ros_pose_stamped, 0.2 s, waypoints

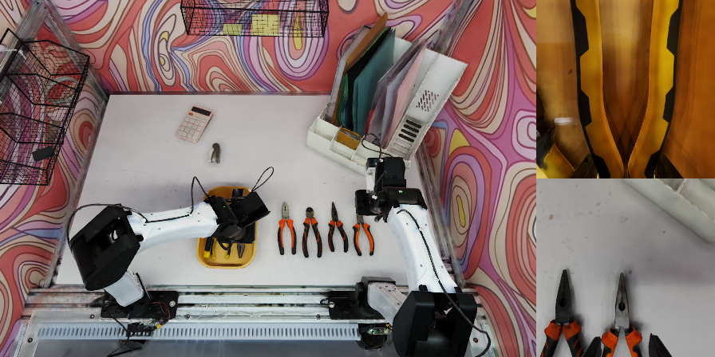R 254 -319 106, 39 -4 -92, 0 -100 4, 33. L 191 36 24, 19 -10 -98, -4 -99 9, 39. Camera -110 -45 933, 47 0 -88, 0 -100 0
right_pose: {position: {x: 0.2544, y: -0.3192, z: 0.1057}, orientation: {x: 0.980, y: 0.004, z: 0.197, w: 0.020}}
right_gripper: {position: 0.0332}
left_pose: {position: {x: 0.1915, y: 0.0362, z: 0.0242}, orientation: {x: 0.994, y: -0.015, z: 0.097, w: 0.049}}
left_gripper: {position: 0.0394}

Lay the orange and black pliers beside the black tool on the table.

right_pose: {position: {x: 0.2459, y: -0.3183, z: 0.0993}, orientation: {x: 0.984, y: 0.003, z: 0.176, w: 0.020}}
right_gripper: {position: 0.0339}
left_pose: {position: {x: 0.1885, y: 0.0384, z: 0.0191}, orientation: {x: 0.994, y: -0.014, z: 0.094, w: 0.051}}
left_gripper: {position: 0.0000}
